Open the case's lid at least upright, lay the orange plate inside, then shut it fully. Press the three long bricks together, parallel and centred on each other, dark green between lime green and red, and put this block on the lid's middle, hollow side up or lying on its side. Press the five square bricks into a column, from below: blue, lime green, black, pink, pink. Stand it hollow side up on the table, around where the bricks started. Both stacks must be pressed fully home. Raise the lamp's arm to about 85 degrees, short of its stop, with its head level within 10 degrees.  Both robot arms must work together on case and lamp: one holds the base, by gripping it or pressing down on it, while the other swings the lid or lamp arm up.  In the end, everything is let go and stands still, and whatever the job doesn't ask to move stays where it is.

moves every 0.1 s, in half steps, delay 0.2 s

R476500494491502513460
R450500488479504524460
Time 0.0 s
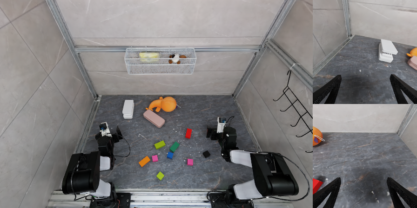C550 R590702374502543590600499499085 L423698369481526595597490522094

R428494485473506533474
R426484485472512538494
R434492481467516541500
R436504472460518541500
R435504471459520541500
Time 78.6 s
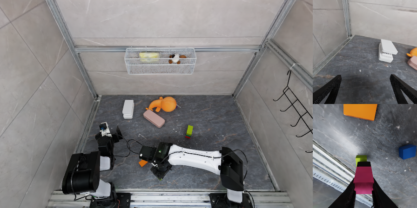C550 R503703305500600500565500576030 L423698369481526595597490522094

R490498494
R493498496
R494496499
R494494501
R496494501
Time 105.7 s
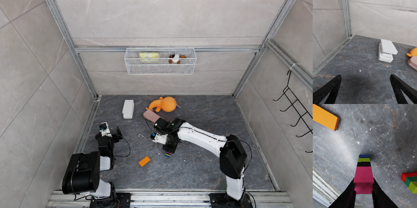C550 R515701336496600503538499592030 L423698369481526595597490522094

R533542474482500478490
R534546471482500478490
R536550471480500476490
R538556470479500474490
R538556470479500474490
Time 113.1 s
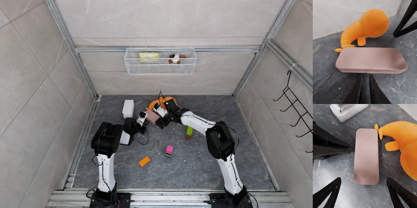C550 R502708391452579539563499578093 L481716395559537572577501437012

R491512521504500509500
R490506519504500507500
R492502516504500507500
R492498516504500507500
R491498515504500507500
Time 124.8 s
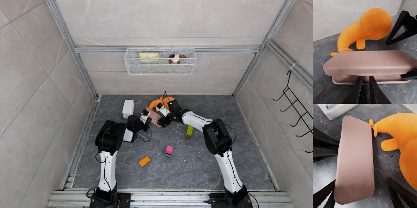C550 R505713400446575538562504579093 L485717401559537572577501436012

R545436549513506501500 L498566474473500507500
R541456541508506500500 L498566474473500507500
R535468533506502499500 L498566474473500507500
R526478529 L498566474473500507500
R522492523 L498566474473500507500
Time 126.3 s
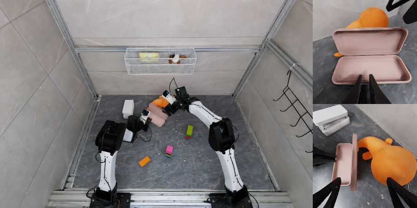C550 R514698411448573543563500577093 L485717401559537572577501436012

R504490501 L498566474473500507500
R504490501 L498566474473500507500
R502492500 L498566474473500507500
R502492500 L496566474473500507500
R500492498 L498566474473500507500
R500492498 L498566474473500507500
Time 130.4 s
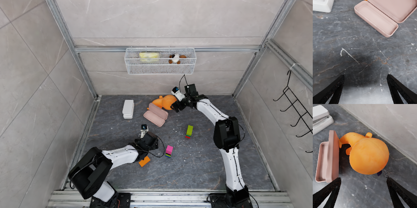C550 R529696418452573549571499570093 L483712353503576565599488510081

L463480414476440504500
L460484411475442506500
L459486409473442507500
L458490411475446508500
L457494418476450510500
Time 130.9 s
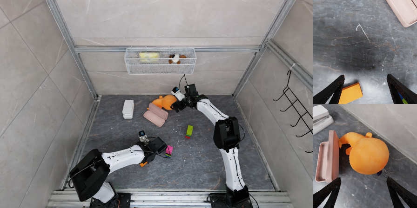C550 R529696418452573549571500570093 L482711337485586548590491544081

L461494425478458510500
L469502448485470508500
L475506465491480506500
L480510476495488505500
L481512480495492505500
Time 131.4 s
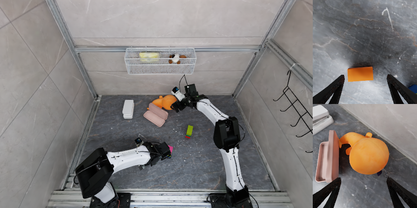C550 R529696418452573549571500570093 L479713328474589537579498561081

L483514481495494505500
L486512487497496505500
L489512488497496505500
L489510488
L489504488
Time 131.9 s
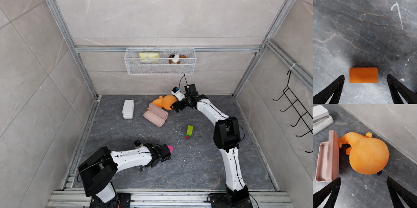C550 R529696418452573549571500570093 L478716327472589535577500563081

L489498488
L489494488
L487494489
L487494489
L487494489
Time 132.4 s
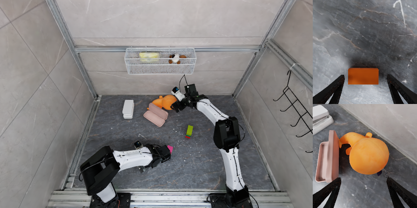C550 R529696418452573549571500570093 L478717327472589535577499564081

L487494491
L487494491
L490494494
L495494497
L500494500
L500496502
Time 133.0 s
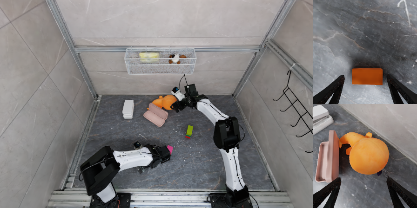C550 R529696418452573549571500570093 L477717325469589533577503564081

hold
hold
hold
hold
L503506503
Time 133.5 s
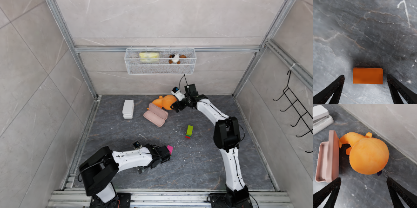C550 R529696418452573549571500570093 L477717325470589533577502564081

L505512503
L505518505
L506522507
L506526509
L506530509
L506524507
L505518505
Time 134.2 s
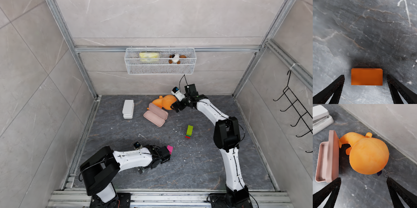C550 R529696418452573549571500570093 L477719326470589534577501564081

L503512505
L501512504
L501512504
L500510502
L500506500
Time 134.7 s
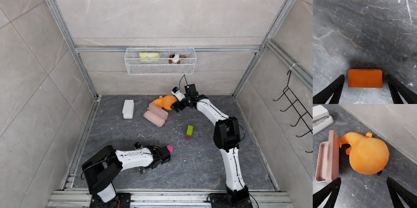C550 R529696418452573549571500570093 L478721326470589534577501564081

hold
hold
hold
L500500500500502502460
L500500500500502502460
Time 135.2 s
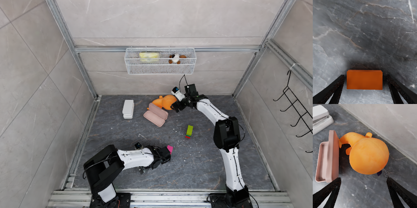C550 R529696418452573549571500570093 L478721326470589534577501564081

L500500500500502500460
L499500502500500500460
L499500502502500500460
hold
L500468500
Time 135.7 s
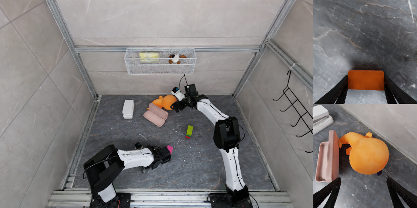C550 R529696418452573549571500570093 L478721326470589534577502563062

L499436502
L502416526500512500490
L512404551501522498490
L512430573500534498490
L510460582500544502490
L509478562499538502490
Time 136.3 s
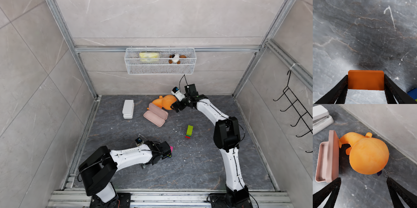C550 R529696418452573549571500570093 L480711332474590536582500558062

L523482570501542498490
L534482582502546493490
L532484572504538493490
L534484580504542493490
L538484588504546493490
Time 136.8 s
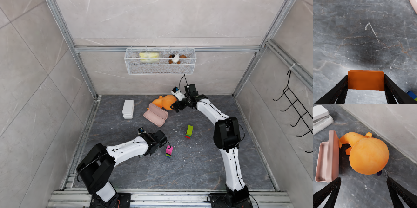C550 R529696418452573549571499570093 L479710345481590540593504535062

L533482578504538493490
L535480584506540490490
L540480589506546490490
L535480578506538490490
L535478586508540492490
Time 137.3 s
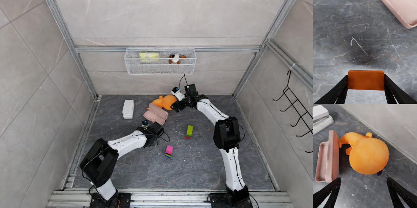C550 R529696418452573549571499570093 L481711356490591540599505515062

L538478588508546492490
L535476578508538490490
L533476587508540490490
L536476590508546490490
L533476578508538490490
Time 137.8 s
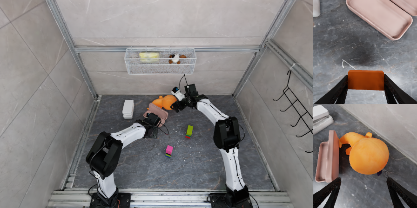C550 R529696418452573549571499570093 L484711370501592540600503491062

L533476583508540492490
L533476587508546492490
L533476574508538492490
L527478578506540492490
L527480578504544493490
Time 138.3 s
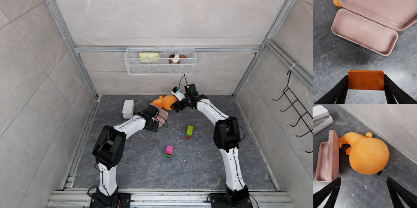C550 R529696418452573549571499570093 L487711383510591540596502471062

L527478570506538492490
L522480567506538492490
L522482554502536493490
L525482562504536491490
L520482549504528491490
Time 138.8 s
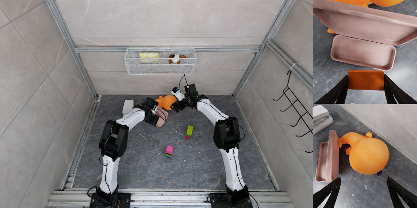C550 R529696418452573549571499570093 L489710395519591537587502451062

L515496529502520493490
L515502519502514493490
L517506519504512493490
L515504521506508490490
L514500525508506490490
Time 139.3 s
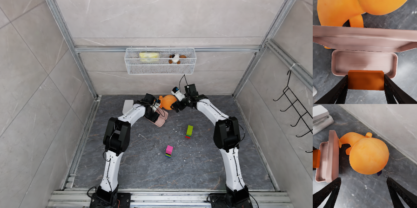C550 R529696418452573549571499570093 L490713399522592533581501442062

L513500528510506489490
L513504528508506490490
L512506526508504490490
L512502522506504490490
L512494522508502490490
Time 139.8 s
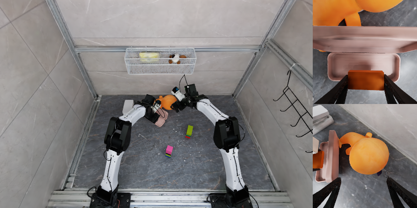C550 R529696418452573549571499570093 L491716401524592533579501439062

L511490520508502490490
L509490520506502490490
L508490517506502490490
L508490517506502490490
L508490517506502492490
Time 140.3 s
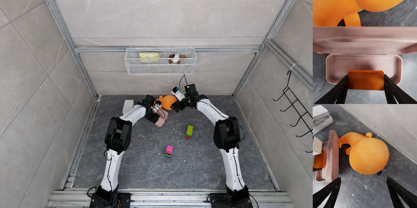C550 R529696418452573549571499570093 L491716401525591533579501439062

L507494513505502495490
L508496506
L505498503
L502496501
L500496502
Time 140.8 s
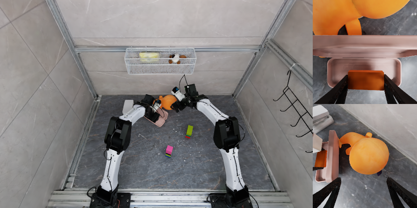C550 R529696418452573549571499570093 L492715403528589535579500438062

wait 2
L500508502
L499514504
L499520504
L497518503
L496520501
L496520499
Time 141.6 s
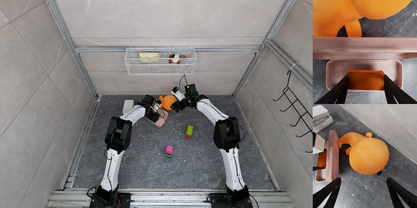C550 R529696418452573549571499570093 L492717404528589535578500438062

L494526499
L491532498
L493530496
L492522494
L494516493
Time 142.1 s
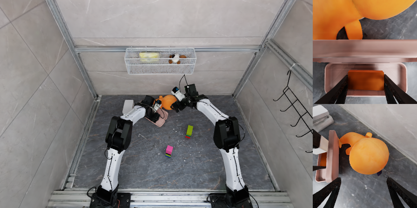C550 R529696418452573549571499570093 L492719405529589536578500438062

L494512493
L494512491
L494512491
L494510493
L497508495
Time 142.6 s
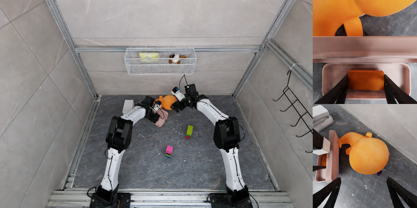C550 R529696418452573549571499570093 L492720405528589536578500438062

L497506495
L495506495
L497502495496500501514
L497500495496500501514
L497500495497500503513
L495500495
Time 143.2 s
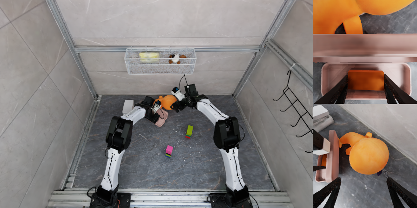C550 R529696418452573549571499570093 L492720404529589536578500438075

L496468493
L494438491
L494436493
R474486494500494502460 L493428489514498490500
R446472489503488505460 L490430478526498481500
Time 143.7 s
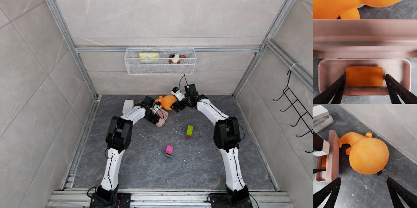C550 R529696418452573549571499570093 L491720402527591532578498438075

R446470489505488505460 L493432479528498481500
R429490486508484508460 L501430494536496477500
R417518481507480511461 L504440499539496474500
R413530482507478513481 L502448493539496474500
R429554486507482511500 L502442491546498468500
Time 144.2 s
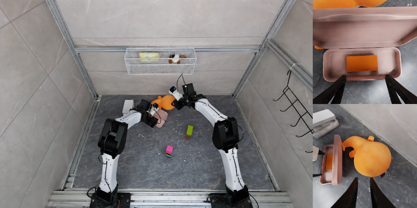C550 R521694416447570548567499574007 L487719393534585541578498438075

R447574494504486507500 L506430499553498464500
R467572500501490506500 L508426508548498468500
R478554503501494504500 L515438519546498468500
R482532500501494504500 L516450523546498470500
R484518500503494503500 L511466512543498473500
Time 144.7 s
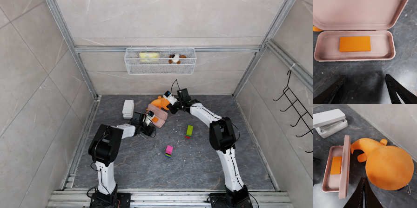C550 R515702414443568547563499578004 L485720387543573553578498438075

R484518500501494504500 L512462516536498477500
R485522496 L518460531528498481468
R486522495 L522466538521498487468
R490522494 L519480535514498490484
R493518496 L520486530510498491500
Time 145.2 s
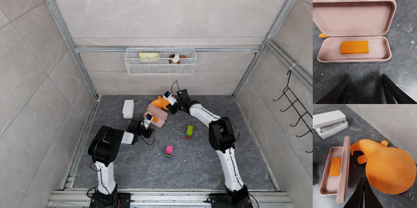C550 R513703415441566547562499579004 L486721387550560563579500438044

R497508497 L522480532510500491500
L522482532508500492500
L521486528507500494500
R500496502 L520486522507500494500
R502496501 L516486517505498495500
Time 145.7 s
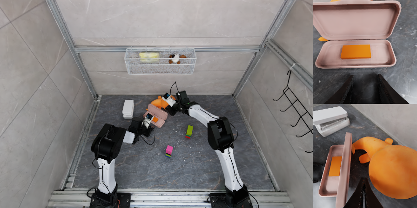C550 R512705414441566546561500579004 L487721390550557565579501438044

R502496501 L514486513503498495500
R502496501 L512486514
L512486514
L512486514
L511488510
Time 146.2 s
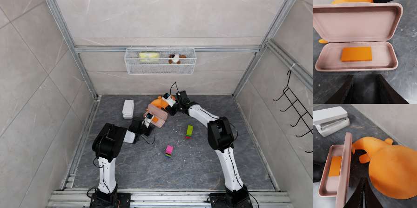C550 R512705414441566546561500579004 L487721391551556565579501438044

L508490506
L505494503
L502496501
hold
hold
